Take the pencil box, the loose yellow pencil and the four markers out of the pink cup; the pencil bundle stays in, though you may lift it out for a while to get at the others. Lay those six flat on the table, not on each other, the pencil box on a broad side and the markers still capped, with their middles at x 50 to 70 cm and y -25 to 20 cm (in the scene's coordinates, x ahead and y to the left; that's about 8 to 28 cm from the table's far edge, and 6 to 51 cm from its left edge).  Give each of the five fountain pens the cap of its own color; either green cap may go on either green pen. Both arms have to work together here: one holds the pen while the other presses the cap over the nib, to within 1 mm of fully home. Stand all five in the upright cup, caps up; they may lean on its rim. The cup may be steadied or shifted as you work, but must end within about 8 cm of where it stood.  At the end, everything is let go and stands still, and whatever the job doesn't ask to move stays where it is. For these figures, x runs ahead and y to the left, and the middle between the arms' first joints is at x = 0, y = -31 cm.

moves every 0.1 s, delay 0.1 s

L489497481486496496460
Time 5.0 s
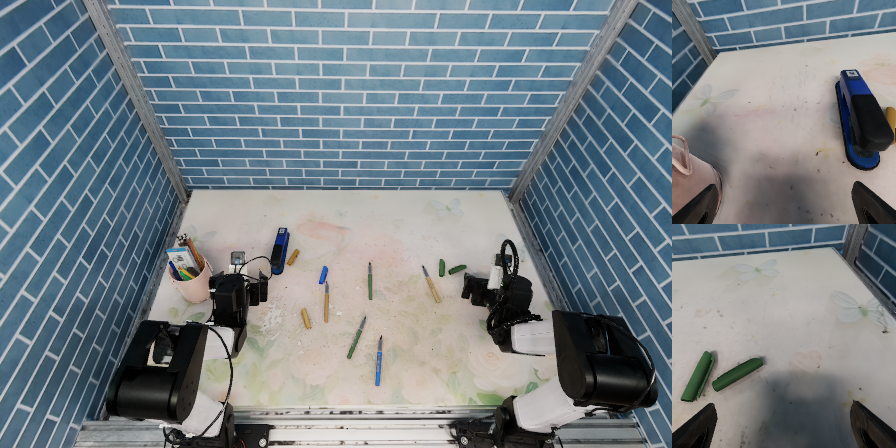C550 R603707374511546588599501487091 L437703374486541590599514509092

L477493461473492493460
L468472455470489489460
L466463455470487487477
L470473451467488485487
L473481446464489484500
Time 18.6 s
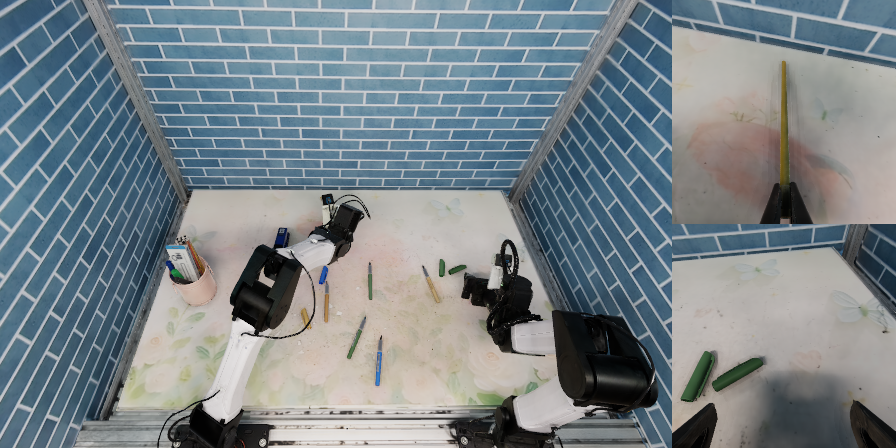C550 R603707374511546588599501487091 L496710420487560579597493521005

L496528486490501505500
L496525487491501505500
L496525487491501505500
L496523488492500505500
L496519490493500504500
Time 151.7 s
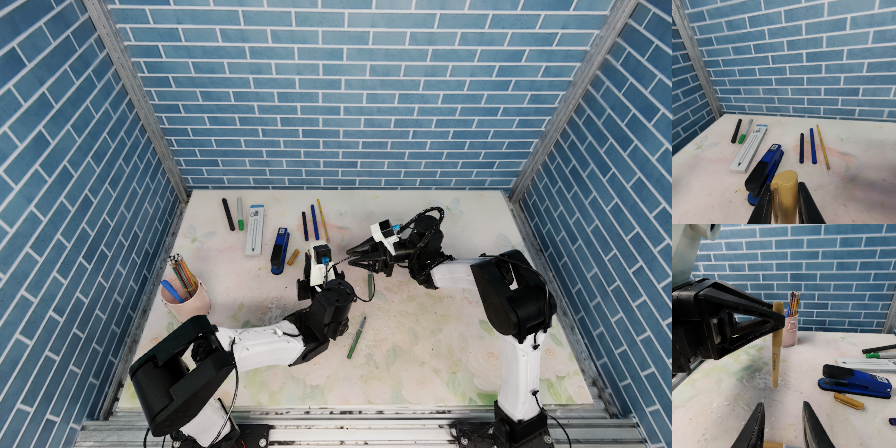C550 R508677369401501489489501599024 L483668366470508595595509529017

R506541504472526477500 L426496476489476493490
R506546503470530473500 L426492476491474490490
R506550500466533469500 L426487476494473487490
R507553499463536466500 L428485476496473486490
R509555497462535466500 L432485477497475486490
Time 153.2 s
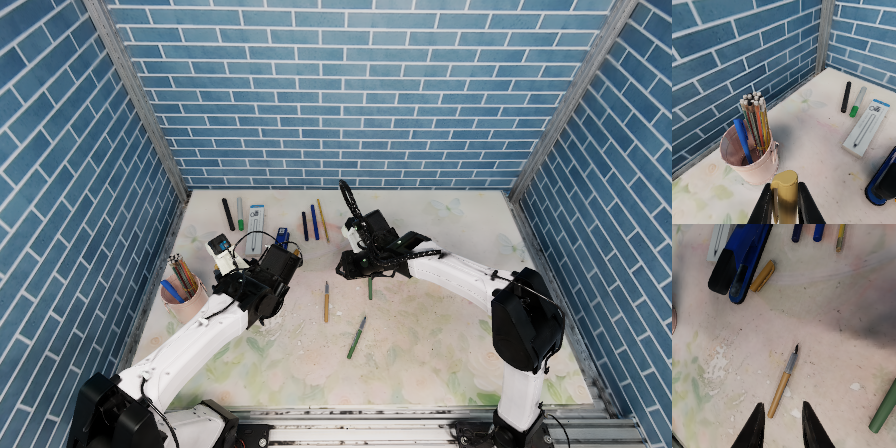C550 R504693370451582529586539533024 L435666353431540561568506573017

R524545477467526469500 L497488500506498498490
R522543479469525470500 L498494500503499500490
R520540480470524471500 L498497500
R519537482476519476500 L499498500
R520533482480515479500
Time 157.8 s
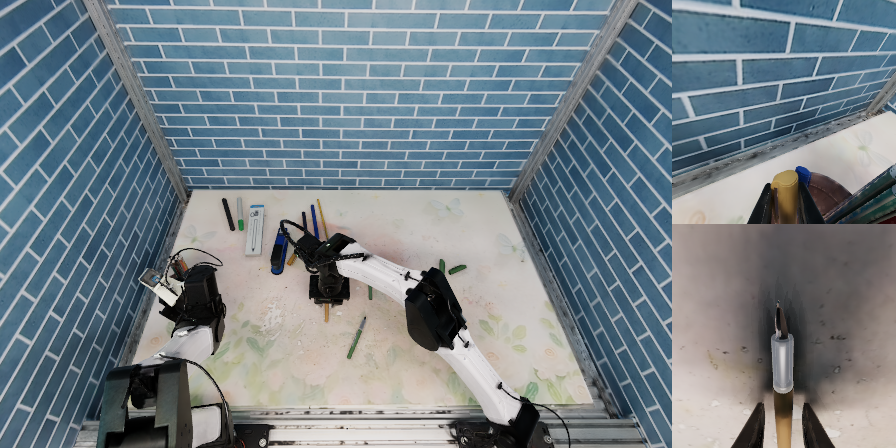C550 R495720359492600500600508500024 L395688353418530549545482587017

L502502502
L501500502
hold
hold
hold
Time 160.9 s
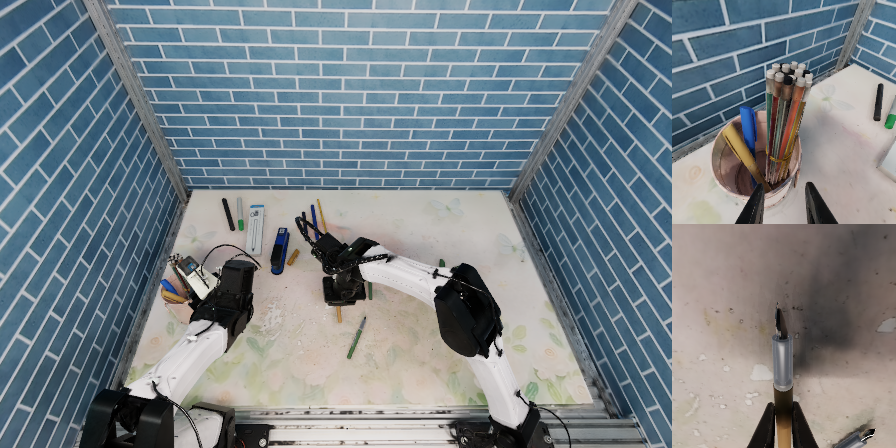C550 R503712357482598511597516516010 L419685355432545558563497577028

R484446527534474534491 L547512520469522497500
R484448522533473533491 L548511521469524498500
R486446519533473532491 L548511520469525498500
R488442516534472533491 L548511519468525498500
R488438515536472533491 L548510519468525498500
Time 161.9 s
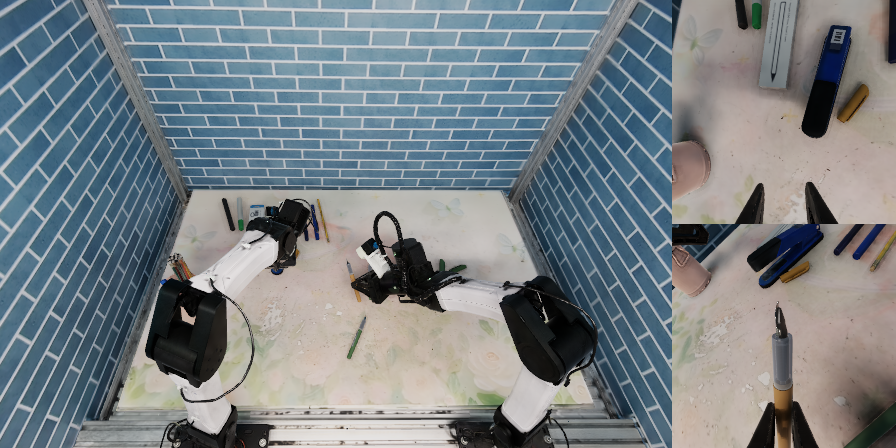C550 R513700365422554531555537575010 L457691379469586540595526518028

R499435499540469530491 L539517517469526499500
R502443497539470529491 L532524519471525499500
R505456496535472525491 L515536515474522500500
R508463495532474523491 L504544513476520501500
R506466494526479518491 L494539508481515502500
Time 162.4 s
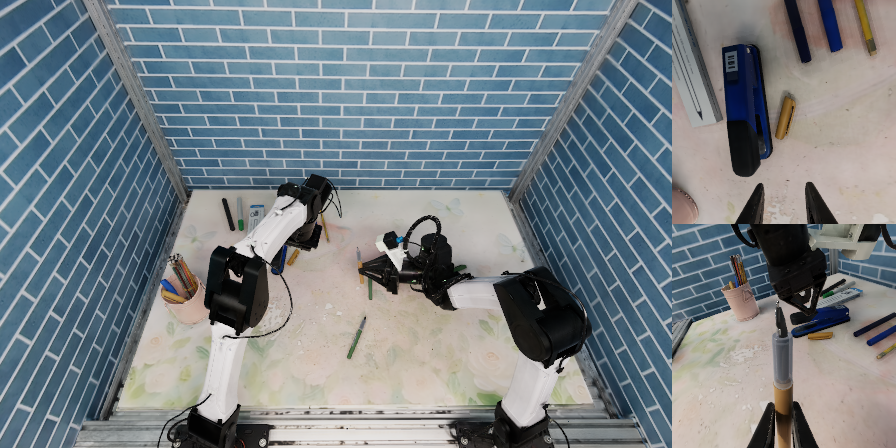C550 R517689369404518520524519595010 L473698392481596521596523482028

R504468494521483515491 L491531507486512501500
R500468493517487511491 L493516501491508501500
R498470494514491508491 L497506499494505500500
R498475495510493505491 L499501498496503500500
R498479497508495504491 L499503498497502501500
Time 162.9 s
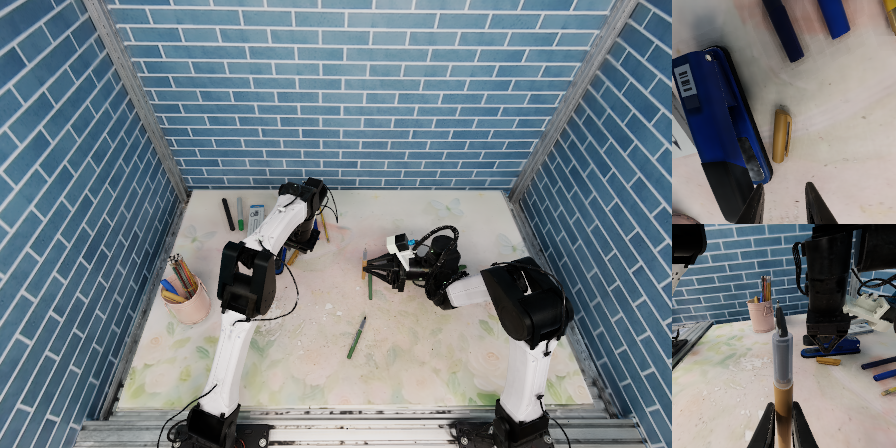C550 R518685368400504509510507599010 L471707395482598511593520469028

R498482498506496503491 L498506497497502501500
R499482499506496503491 L498506497497501501500
R499485499505497502491 L498506498497501501500
R500490499504498502491 L498505498
R500494499 L499502499
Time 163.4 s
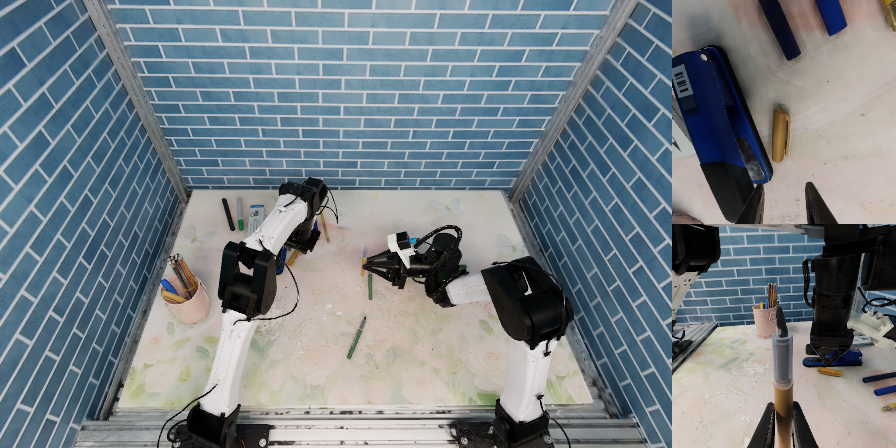C550 R518682368400501506506502600010 L471708394482598509592520467028

R501496500 L499498501
R501498501 L500497502
L500497502
L500498501
hold
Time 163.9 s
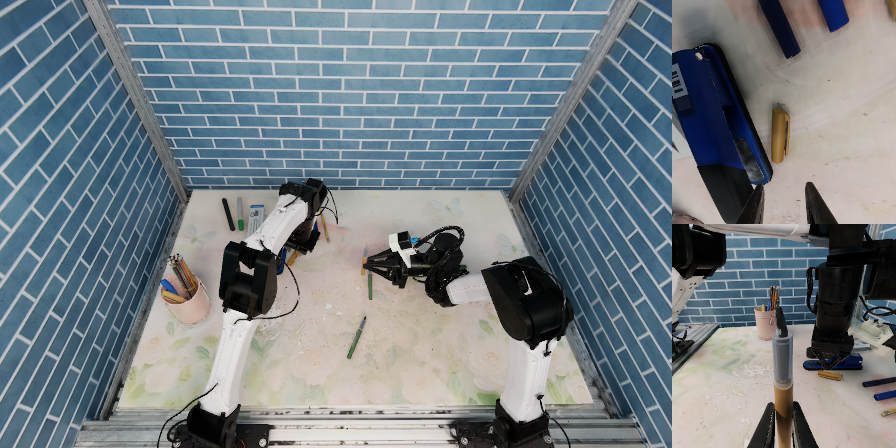C550 R518681368400500505505501600010 L471708394482598509592520467028

hold
L500508508
L501515514
L501519517
L499522511
L498520505
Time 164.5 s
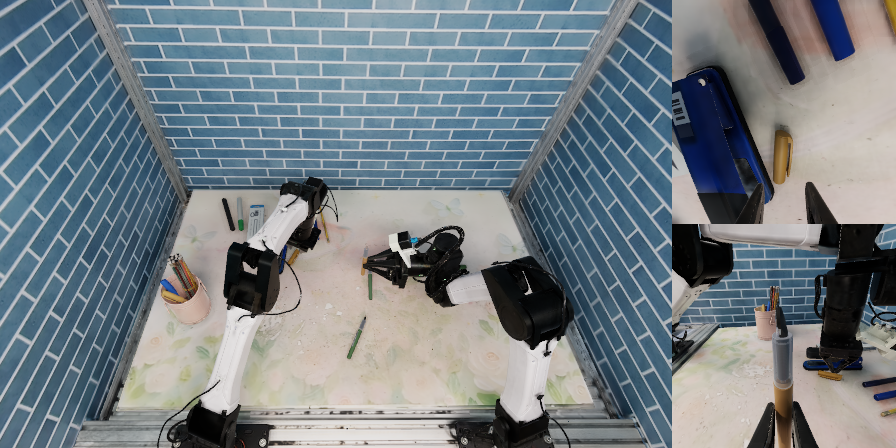C550 R518681368400500505505501600010 L471712399482598510592520468028

L498515503
L499511504
L499512504
L499515503
L498517502
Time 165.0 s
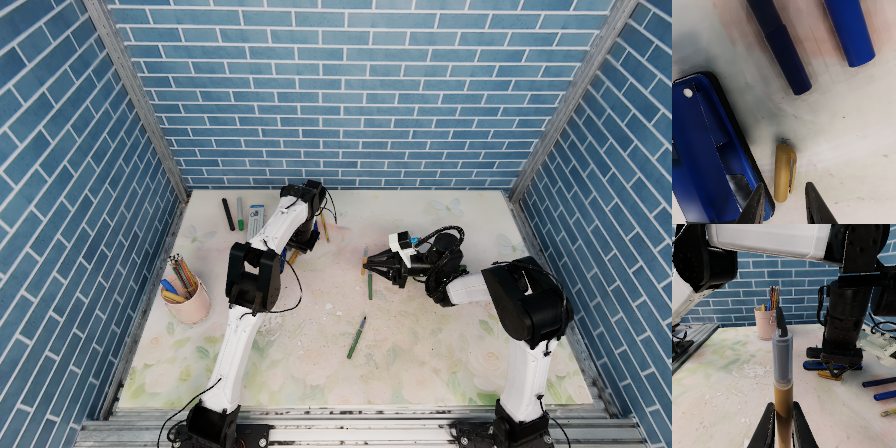C550 R518681368400500505505501600010 L470715400482598509592520467028

L498519501
L498517501
L499514502
L500511501
L500509501
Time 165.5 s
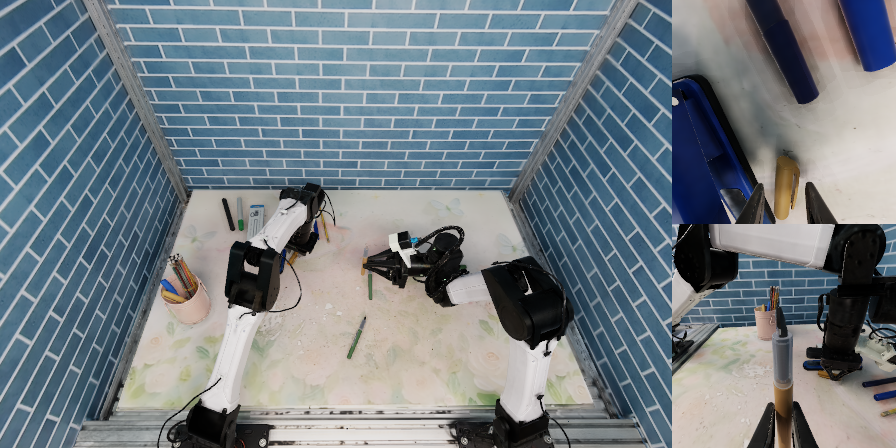C550 R518681368400500505505501600010 L470718400482598509592520467028

L500509500
L500509499
L500509499
L500508499
L500505500
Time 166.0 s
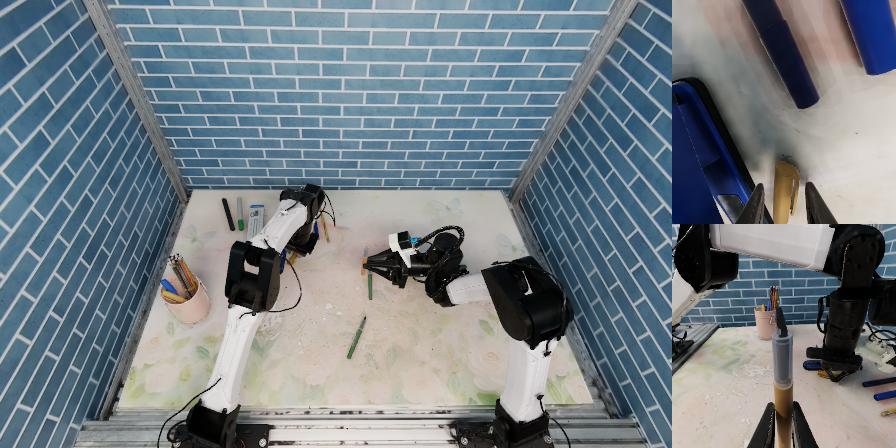C550 R518681368400500505505501600010 L470719400482598509592520467028

L500503500
hold
hold
hold
L500500500500500500472
L500500500500500500472
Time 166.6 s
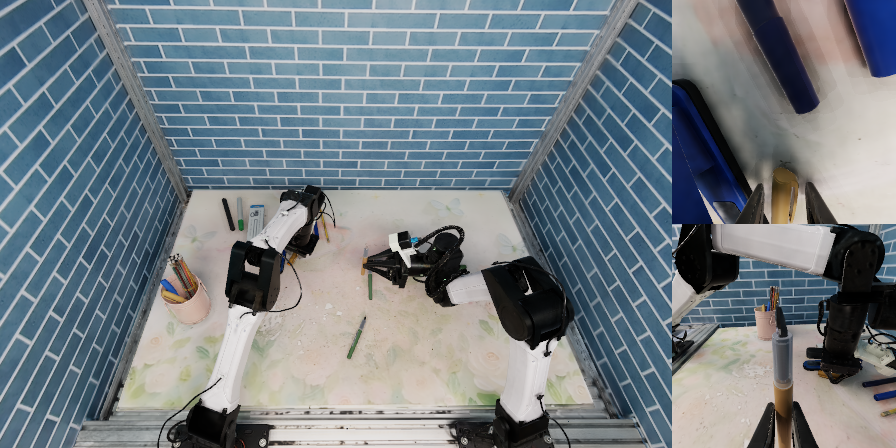C550 R518681368400500505505501600010 L470721400482598508592520467022

L500499500500500500484
L500499500500500500485
L500499500500500500485
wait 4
L505477499
L510456498
L516439499512499498490
L518434494521497496490
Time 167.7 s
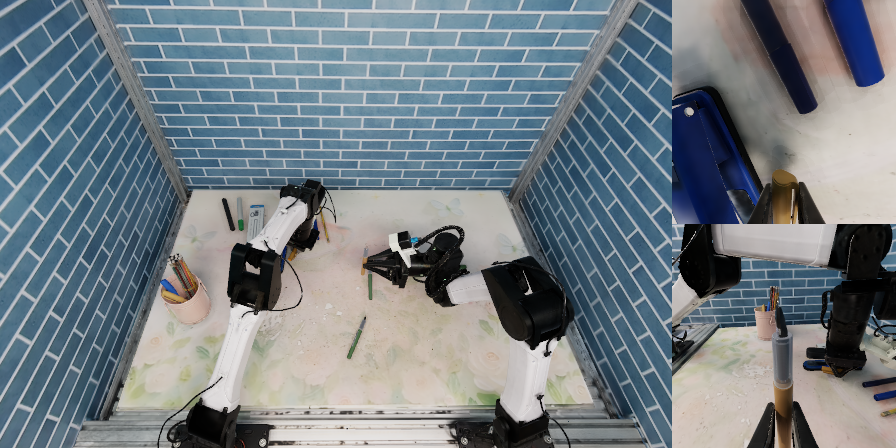C550 R518681368400500505505501600010 L471714403483598512592520468017

L517437479526495496490
L522424490538493494490
L522417498546491492490
L520417500548489491490
L518422499547488491490
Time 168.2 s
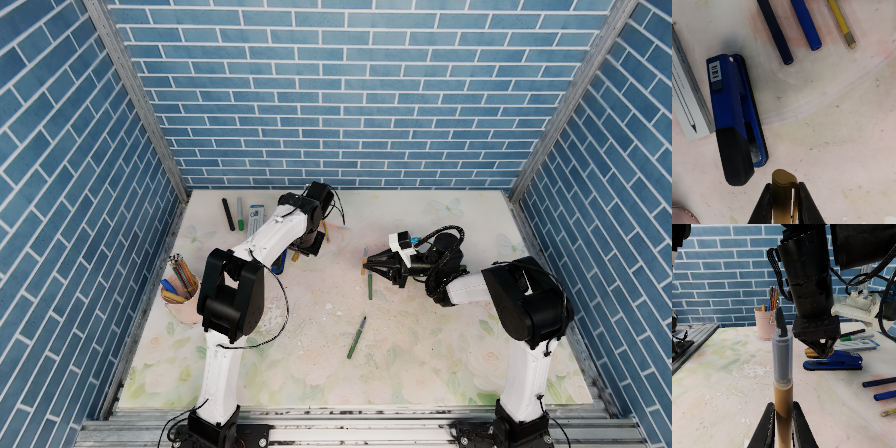C550 R518681368400500505505501600010 L476696390484592534594525476016

L516425497546488491490
R490500498499495499491 L516426495545487490490
R480501496499491499491 L516424492546487489490
R473501496499488499491 L518422490546486489490
R469508493498486499491 L518422487547486488490
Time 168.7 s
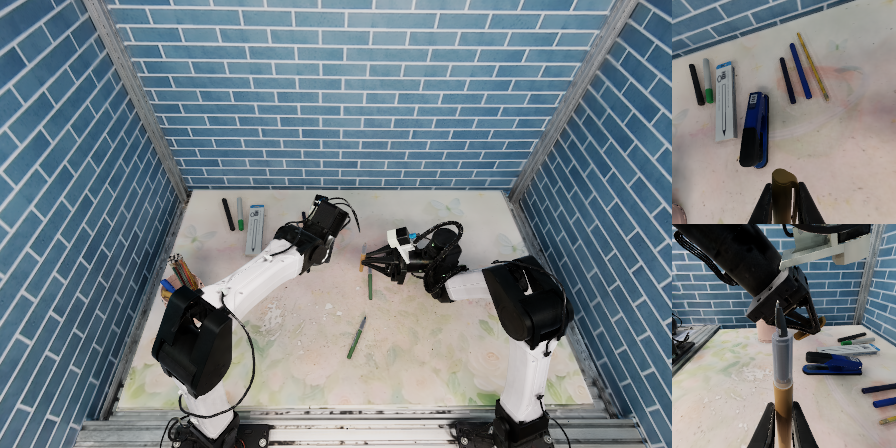C550 R516677369400499502502499600010 L483677382485569571596526495016

R469517494495486498491 L520423485547485486490
R470522495494486497491 L519425482547485485490
R474521496494488497491 L522424481547485482490
R477518496495489497491 L523424478546486479490
R483518496495492497491 L520437478540489484490
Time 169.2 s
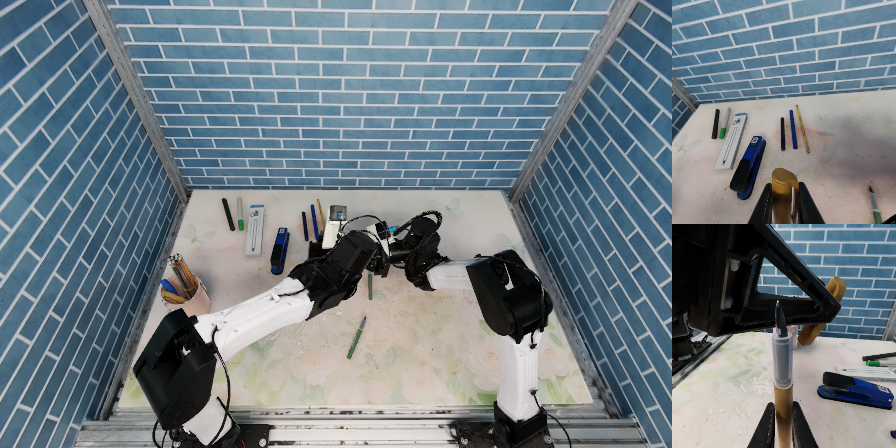C550 R505676368401499485485496599010 L495659375483530594598515513016

R487519497495494497491 L516453479533491489490
R491521496495496498491 L508474486522493492490
R492521497495497498491 L503490491514495494490
R493521499495499498491 L503491493509498494490
R494518500495500498491 L503488494507500494490
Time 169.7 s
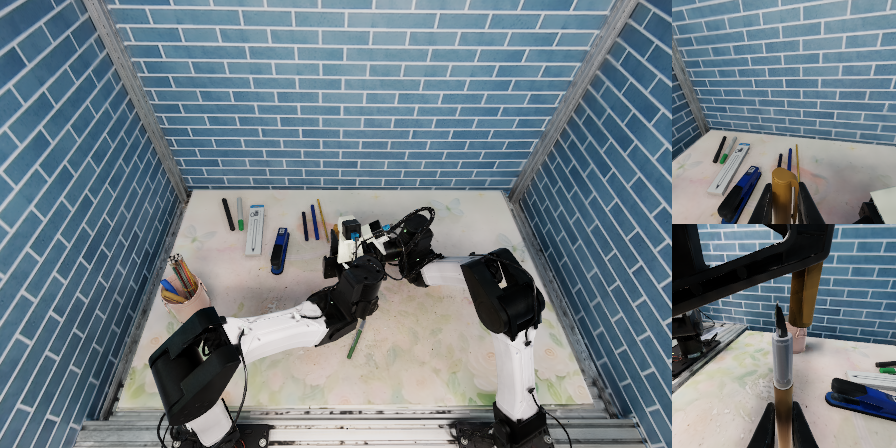C550 R502676367402499479479496598010 L500652370475503597597506525016

R494516500495500498491 L504486495505501494490
R494516500495500498491 L504489495504502495490
R494514500496500498491 L505491495503502496490
R496510500497500499491 L506491495503503496490
R498504501 L504493496502503497490
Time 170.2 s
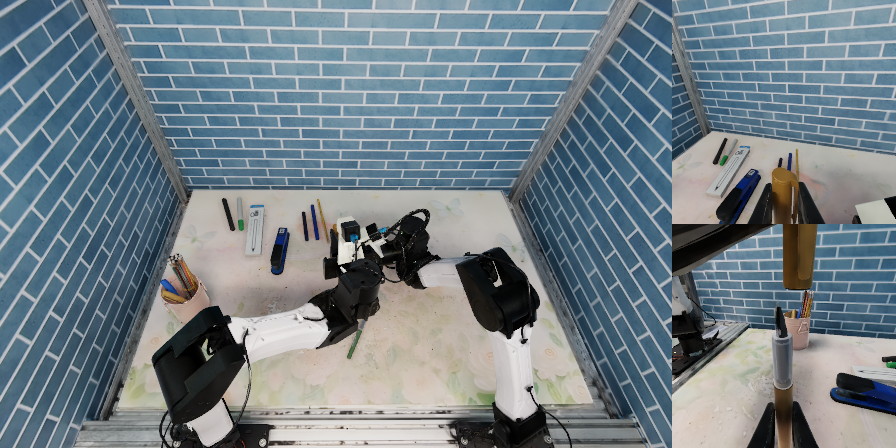C550 R501680367402500478478500598010 L500650369474500596596502526016

R501500502 L500495499
R502498502 L498496500
R502498502 L497497500
R502498501 L497497499
R501499501 L497497499
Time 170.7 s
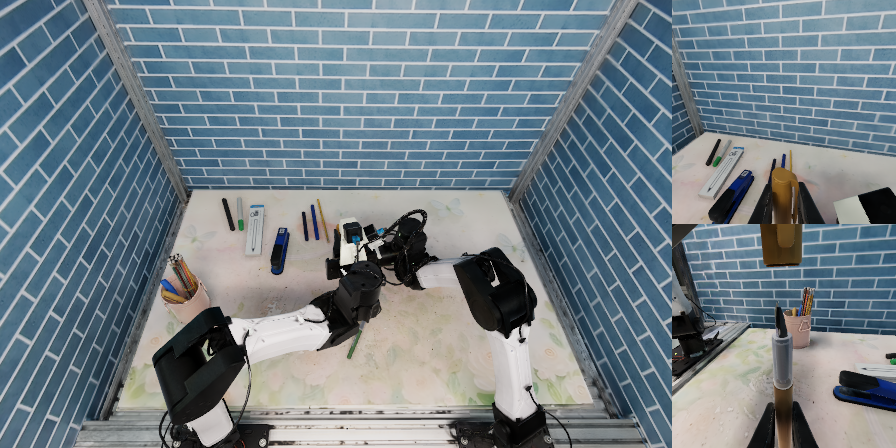C550 R500681367402500478478502598010 L502650369476499597597501524016

L497496499
L498497500
hold
hold
hold
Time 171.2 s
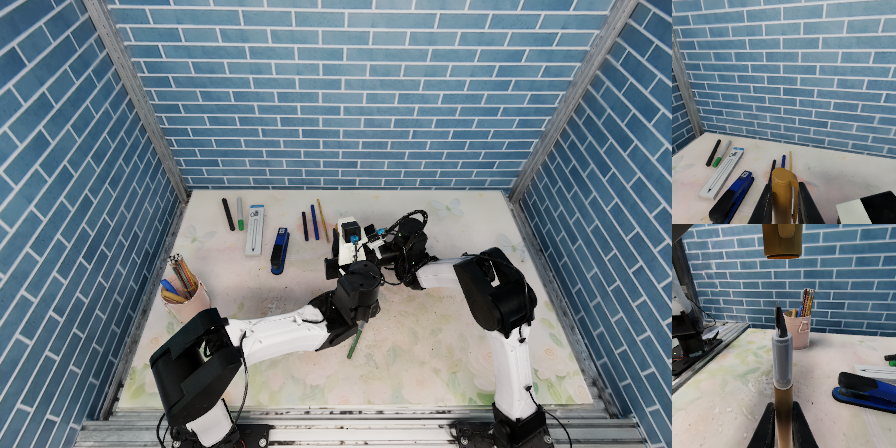C550 R500680367402500478478501598010 L501649369476499597597500524016

hold
L498506499
R501500499 L496510498
L496510498
L498506498
L500501499
L500503500
L499506500
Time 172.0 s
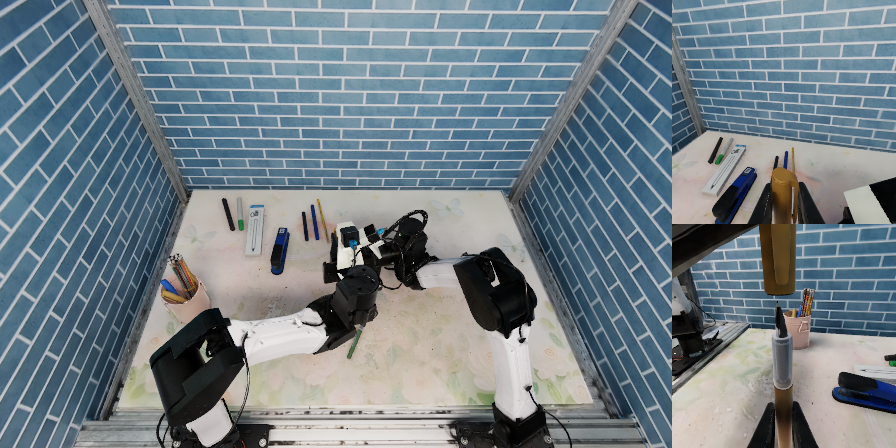C550 R500680367402500478478501598010 L500652368476499597597501524016

L500507500
L500509500
R500500499 L501511501
L501513501
L501513501
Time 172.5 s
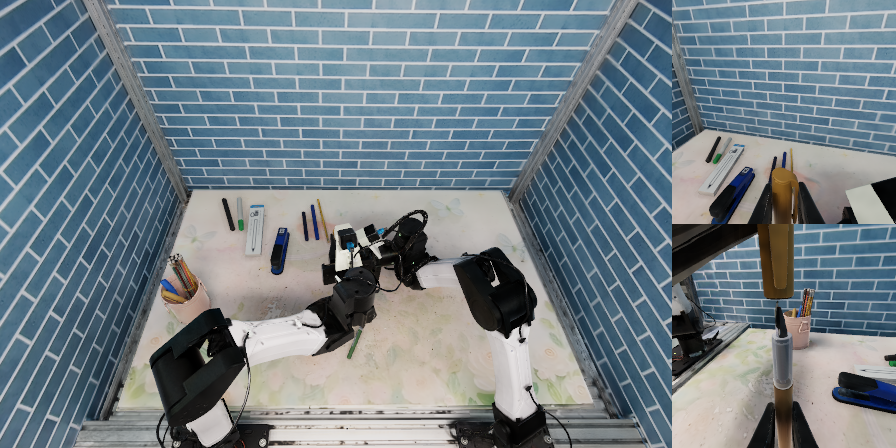C550 R500680367402500478478501598010 L500652368476498597597498524016

L502513502
L502513502
L502513502498499503490
L503513502498499503490
L503513502498499503490
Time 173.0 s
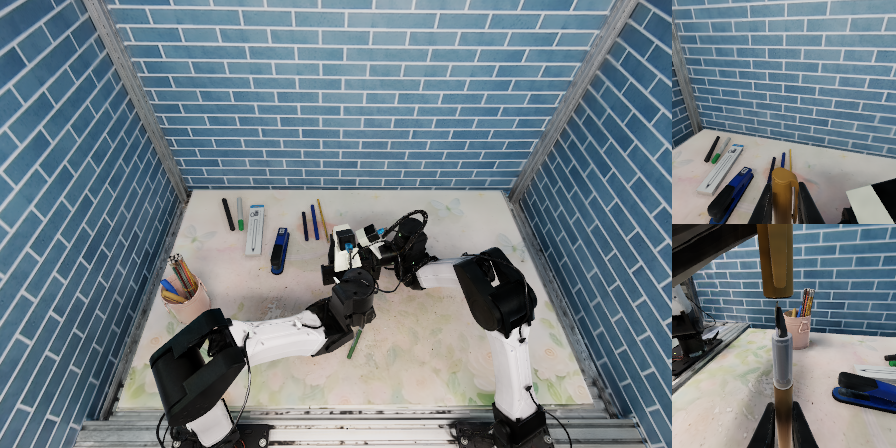C550 R500680366402500478478501598010 L500652368476498597597497524016

L502512501498499503490
L500507500
hold
hold
hold
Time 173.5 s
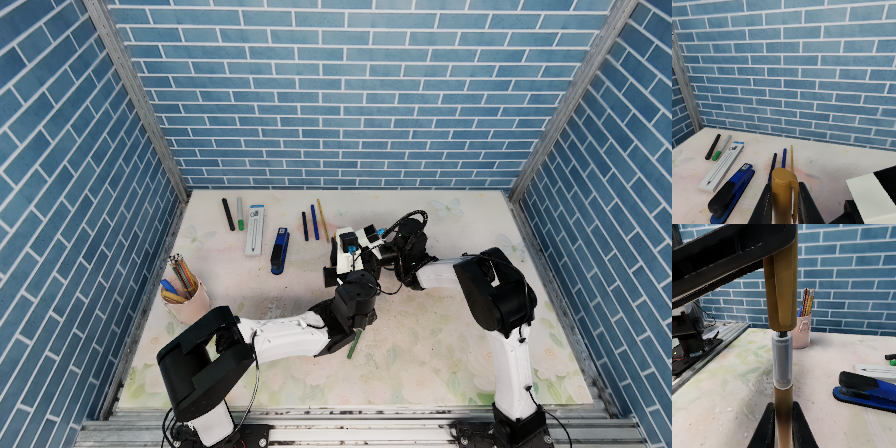C550 R500681366402500478478501598010 L500656368476499597597500524016

L500514500
L500526500
L500526500
L499522500499500501490
L498516499498500504490
L498513499497500505490
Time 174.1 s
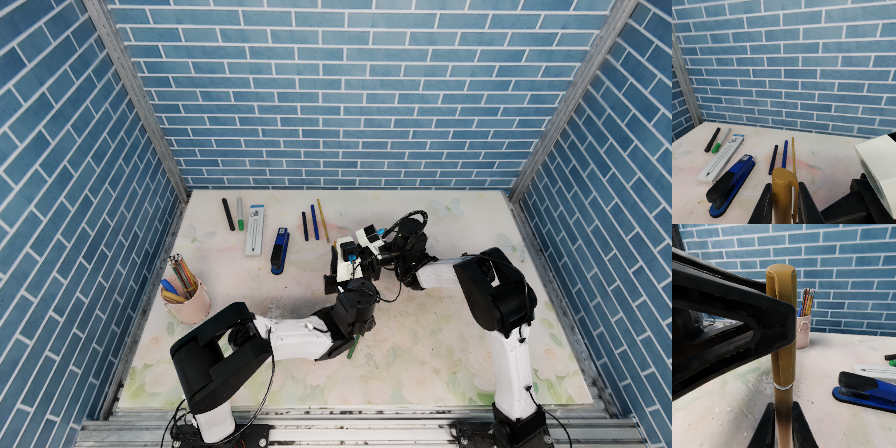C550 R500681366402500478478501598010 L500664368476500597597502524016

L498518499496500507490
L498522499494499510490
L498526499493499512490
L498525499493499512490
R500498501 L497528499492499513490
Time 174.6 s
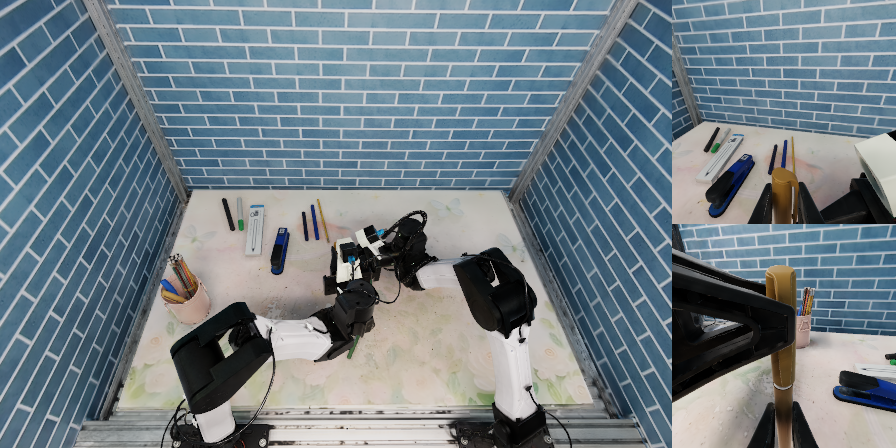C550 R500681366402500478478501598010 L500665368476500597597502524016

R500498501 L497530499491499514490
R500498501 L497533499490499516490
R500498501 L497535499490499517490
R500498501 L497538498489499518490
R500497501 L497535498489500518490
R500497501 L497535498489500518490
R500497501 L496535498489500518490
R500497501 L496535498489500518490
R500497501 L496535498489500518490
R500497501 L497535498489500517490
R500497501 L497535498489500517490
R500497501 L497534498489500517490
R500496501 L497534498490500517490
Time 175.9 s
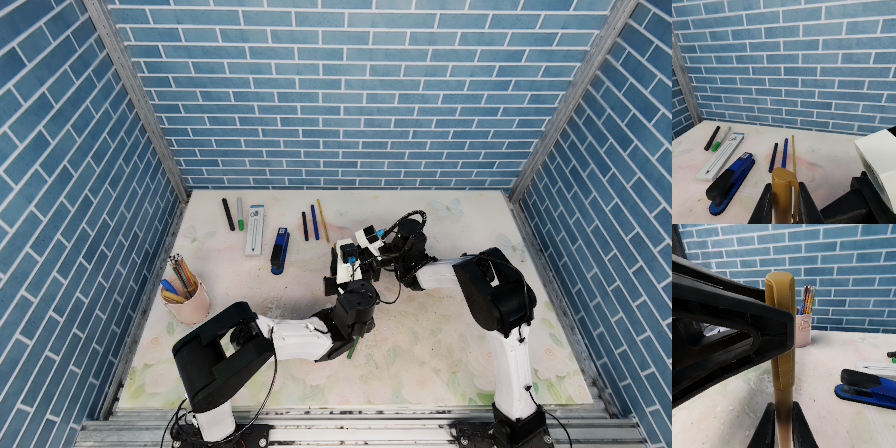C550 R500682366402500478478502598010 L500666368476500597597502524016

R500496501 L497534498490500518490
R500496501501500500521 L498514499496500507490
R500496501501500500521 L500493500503500496490
R500497501501500500516 L500494500503500497490
R501505498 L501488501504500495490
R518508501496505498500 L480489497503499496490
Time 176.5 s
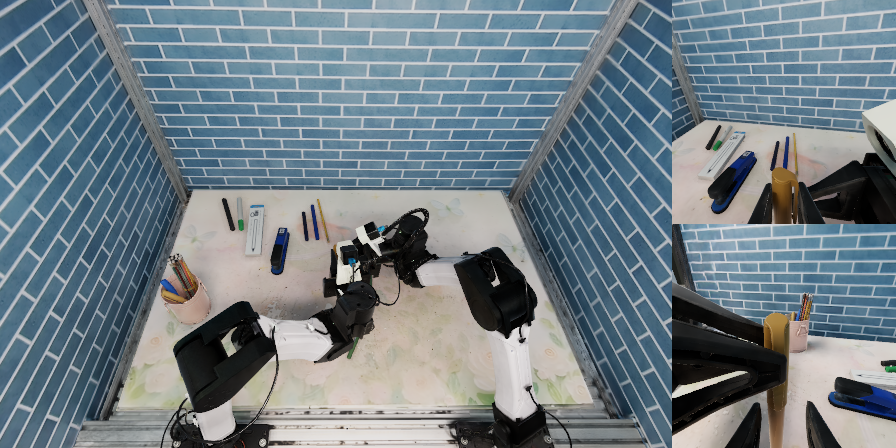C550 R500678367402499478478498598029 L500667368476500597597503524016

R534507506495509498500 L459490493501499498490
R542508510491515496500 L438492488497491499490
R540507514488520496500 L429487487494483499490
R537514513478526493500 L431488485491477498490
R536524513469531491500 L429497483486473499490
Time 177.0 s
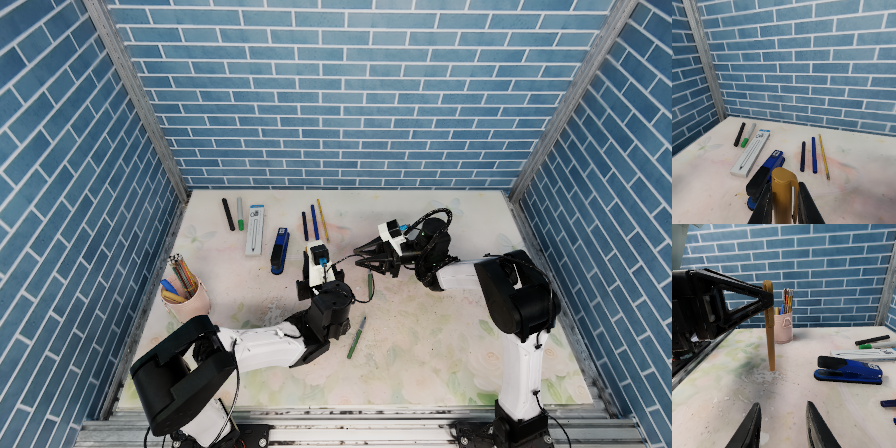C550 R514678371400501494494505600029 L482664364466504594594504534016

R534529513466531491500 L427497481485469498490
R533530514467531491500 L422493478486466496490
R532531514467530491500 L415491475487461491490
R532533510467529491500 L407488473489456487490
R533534508467528491500 L402486472490452486490
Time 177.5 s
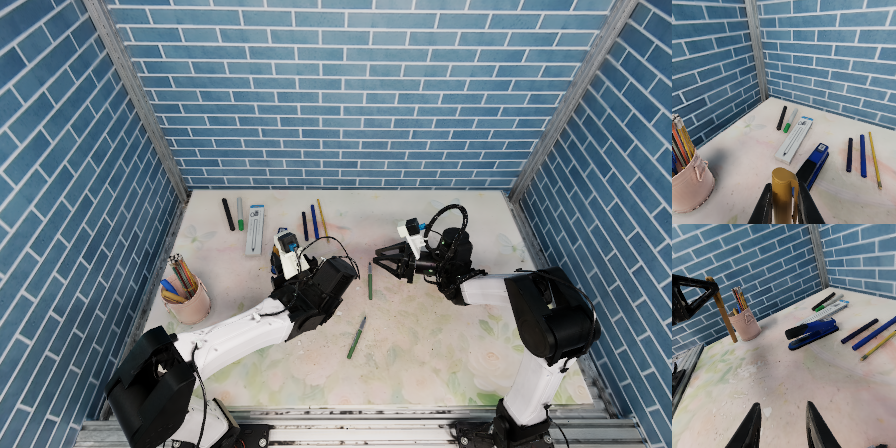C550 R527682374405513528530536588029 L464663363443518580582504557016

R534535507466528490500 L399484471492451485490
R535537505466528490500 L411484470493456487490
R536538503466528490500 L429486470494465490490
R536539500466528490500 L458492473495479496490
R537540498465528490500 L483497479495491499490
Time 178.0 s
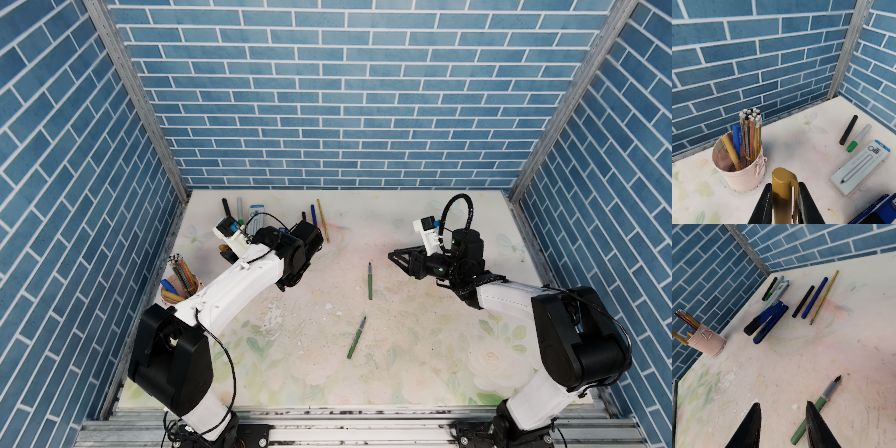C550 R538686378420533550560557557029 L437659360417533546547496588016

R537538498466528490500 L494498487496496500490
R537533499467528490500 L497496492497498501490
R537528500469528490500 L498495494
R537526499469528491500 L498494496
R538527497469528491500 L498495497
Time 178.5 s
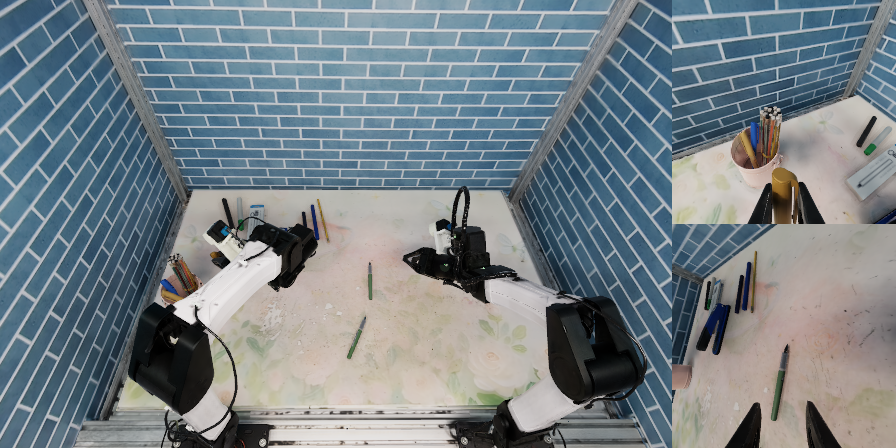C550 R551694380443559557577563511029 L434660356416535540542497591016

R538527495468528490500 L499497498
R538530493468527490500 L499499498
R538535492466527490500
R539539489464527490500
R538539487464527490500
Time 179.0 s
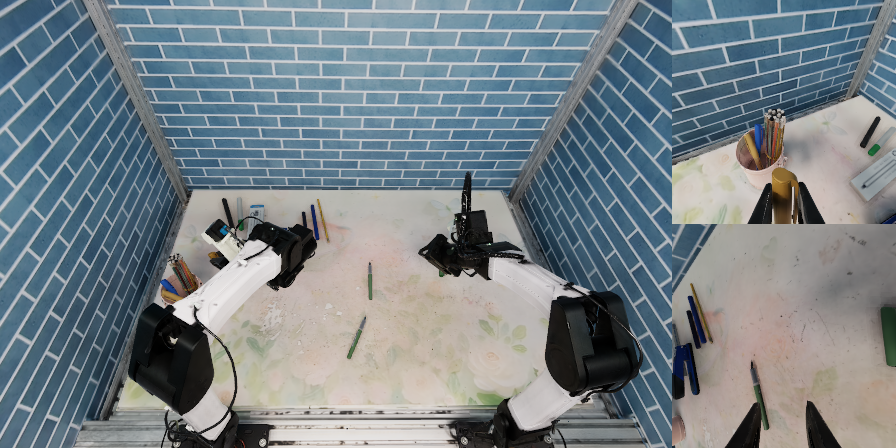C550 R563695384466579552577555468029 L434659355415535539542499591016

R537536485464527490500
R537534483464527490500
R537532483464527490500
R537531481464526490500
R535530482465525491500
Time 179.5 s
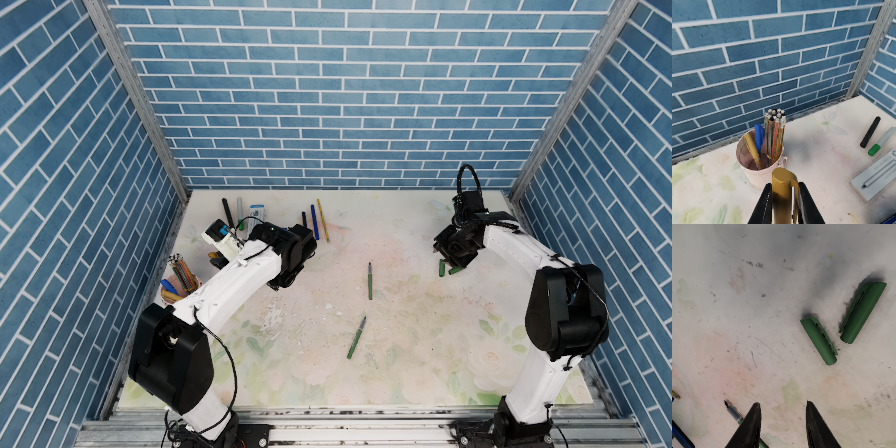C550 R575700387486594531562533429029 L434659355415535539542499591016

R533529484467524491500
R526527483472520492500
R520524481477515493500
R513521477481508495500
R508518478485504496500
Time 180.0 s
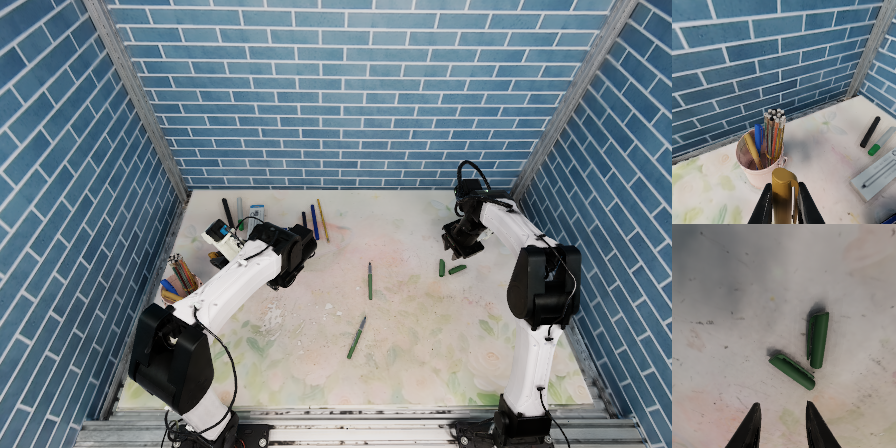C550 R583704391496599512542513410029 L434659355415535539542499591016

R506517481487502496500
R505517482488500496500
R505517484489500496500
R505518485490499496500
R504516486491499497500
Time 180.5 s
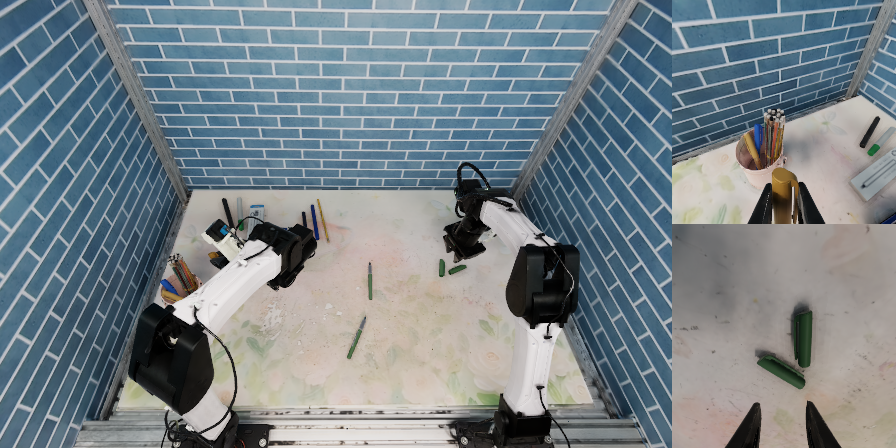C550 R585705389498600507539507408029 L434659355415535539542499591016

R502510490494499498500
R501504493496499499500
R500502496
R500501498
hold
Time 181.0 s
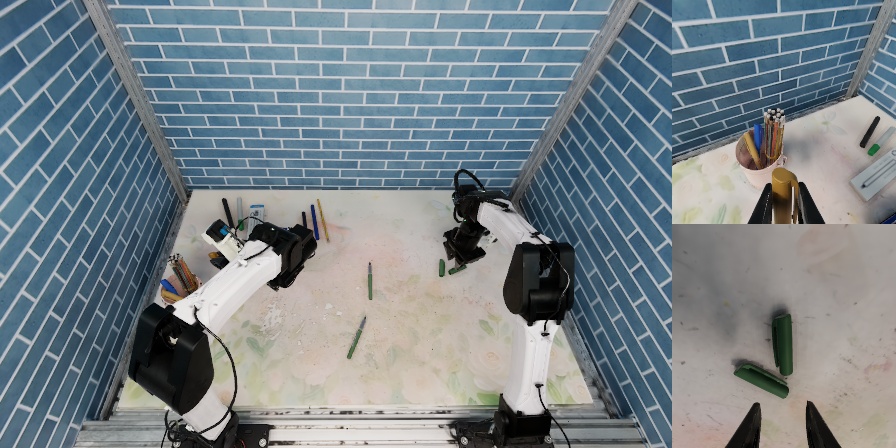C550 R586708386500600500539500408029 L434659355415535539542499591016

hold
hold
L487491509510510501490
L473483517519519503490
L463478520519530505490
L462469530518539509490
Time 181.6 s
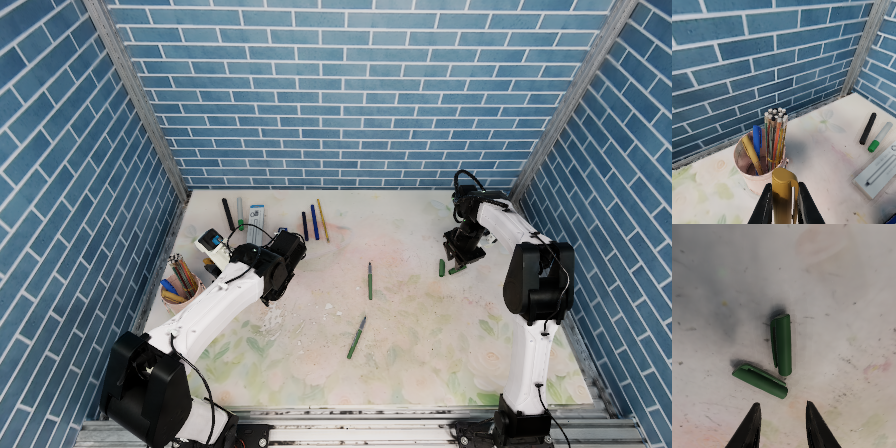C550 R586708386500600500539500408029 L429661353419533548549496587016

L458473533515545516490
L451473531514551522490
L453470527516548525490
L461466525520543527490
L487477525520537526490
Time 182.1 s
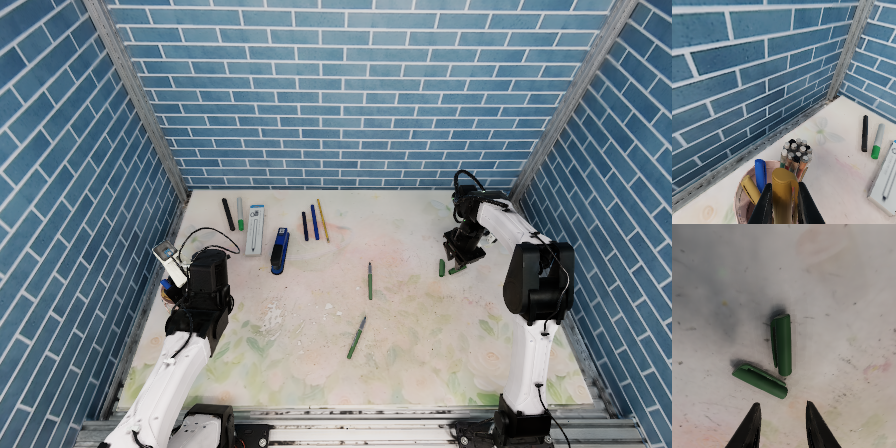C550 R586708386500600500540500408029 L408666354432530567568493573016

L511491525517529521490
L526501524516523514490
L520505516516515509490
L513507510515510506490
L510506507515507505490
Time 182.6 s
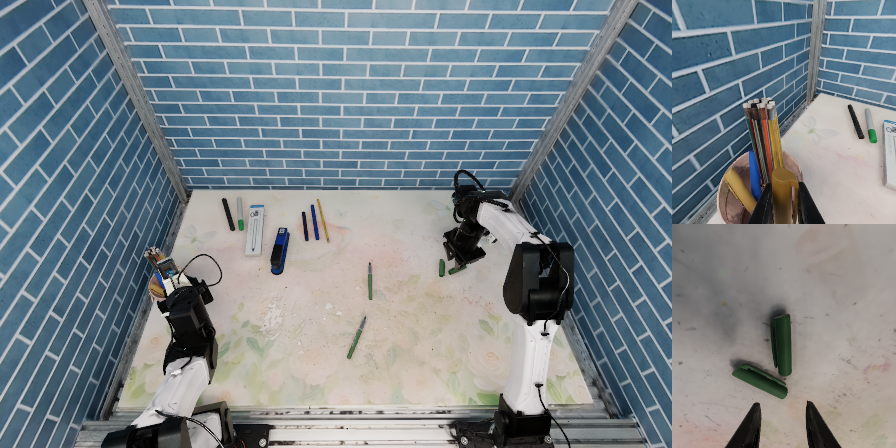C550 R586708386500600500540500408029 L405681357445519582583502555016

L508502507514506504490
L508512504508506502490
L508516503502506501490
L509521501497506500490
L508520501495506499490
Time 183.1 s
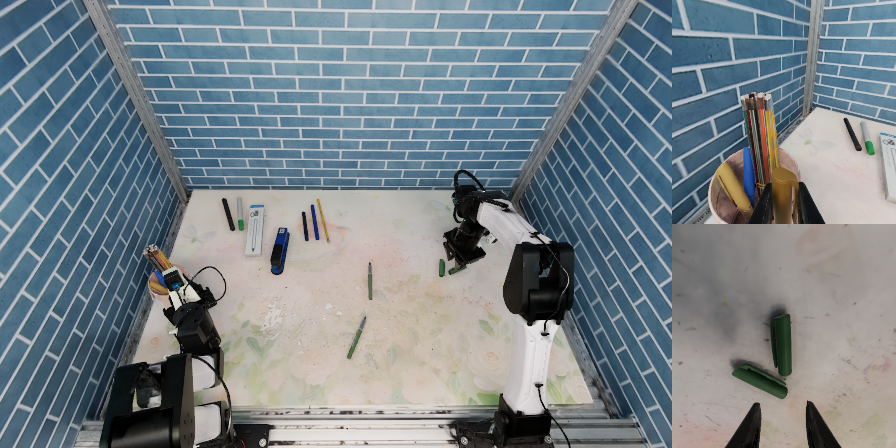C550 R586708386500600500540500408029 L406683358446504584584498555016

L508521501493505499490
L507510503497505499490
L507495506503505500490
L506492507504505500490
L506492506504505500490
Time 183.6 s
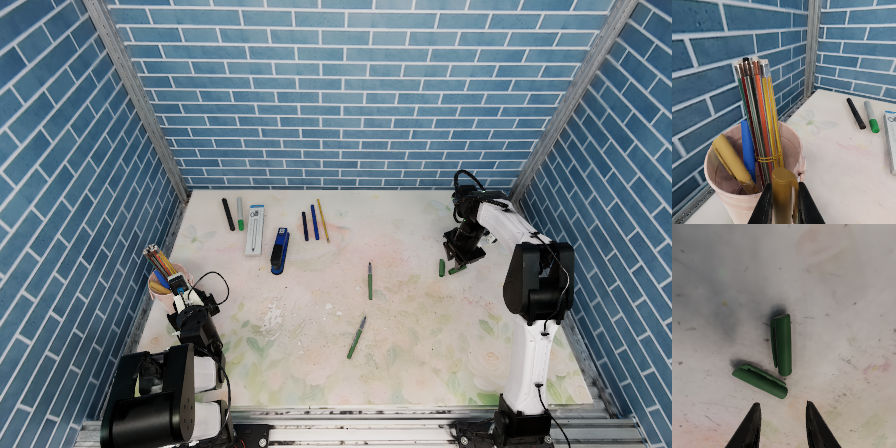C550 R586708386500600500540500408029 L407690357446513583584501554016

L505492506504504500490
L503492505504503501490
L502492504504502501490
L501493503503501501490
L500493501
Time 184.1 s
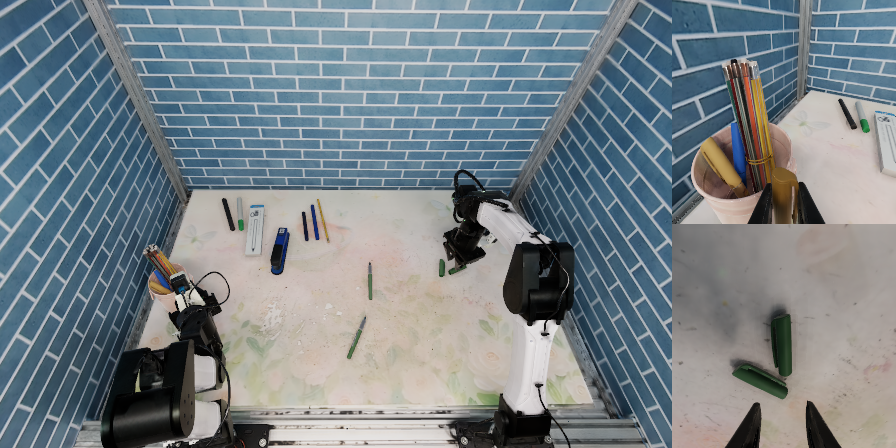C550 R586708386500600500540500408029 L408690358450512586586500550016

L499496501
L499497500
L499497501
L499498500
L499498500
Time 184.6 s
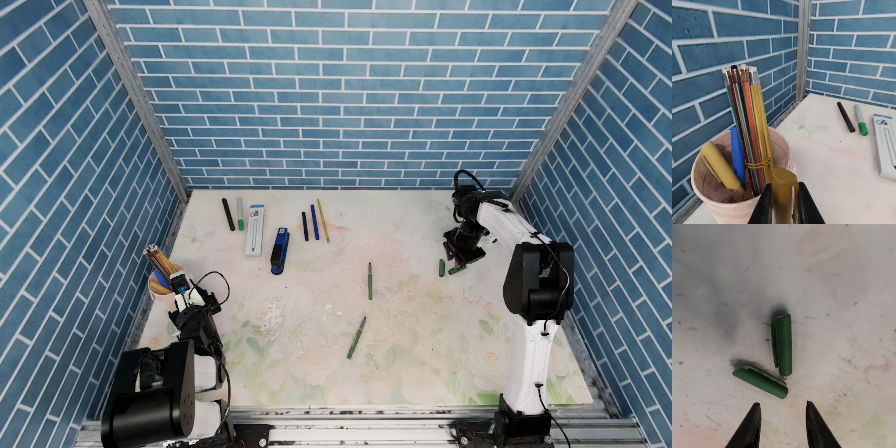C550 R586708386500600500540500408029 L408689358450510586587500550016

hold
hold
hold
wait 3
L498484501
L497467502
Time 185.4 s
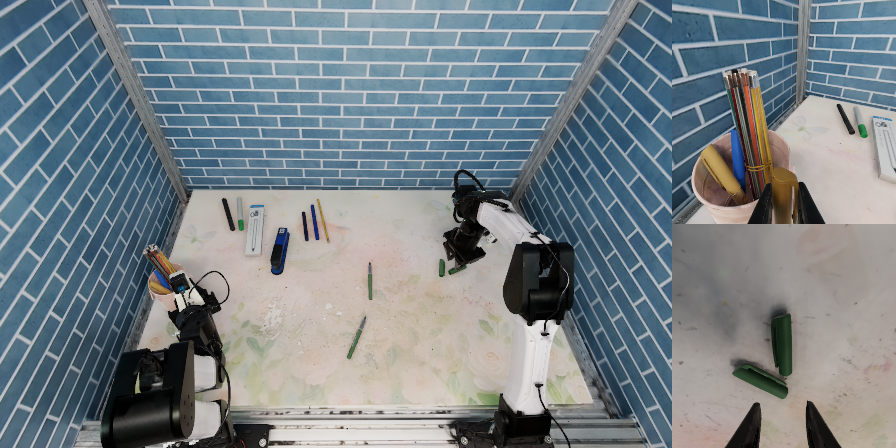C550 R586708386500600500540500408029 L408688358450510586587500550016

L497454504
L496462504494500498490
L496478504487500497490
L497484504484500496490
L499484500485501496490
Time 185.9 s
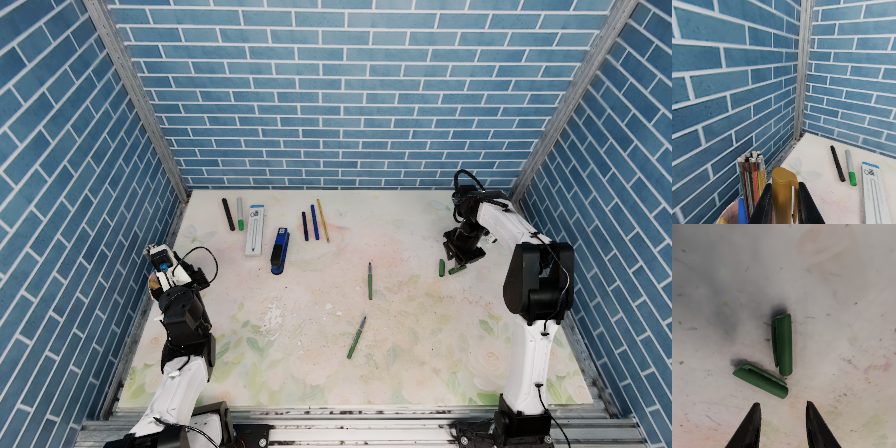C550 R586708386500600500540500408029 L407660360450498586586496550016

L500483496486501496490
L504501481483504494490
L508516470479507493490
L510528466479508492490
L512531470479509492490
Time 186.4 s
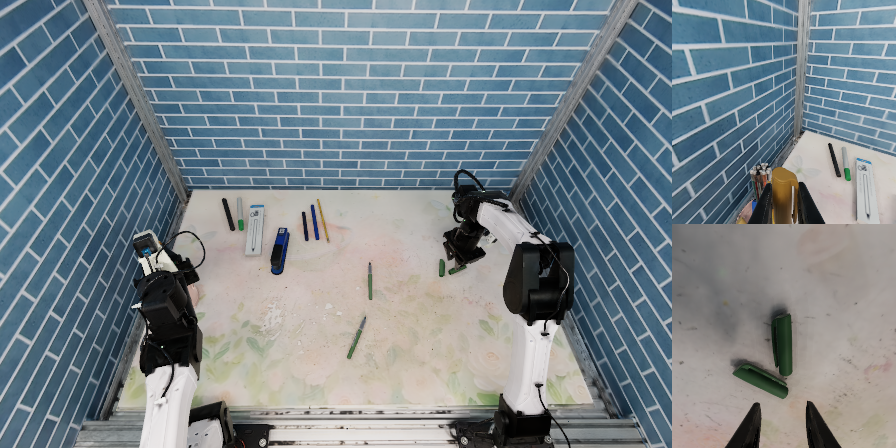C550 R586708386500600500540500408029 L408648354452507587588499548016

L513532476480510492490
L512529480482509493490
L511525483485508493490
L511520486488507494490
L509516489490506495490
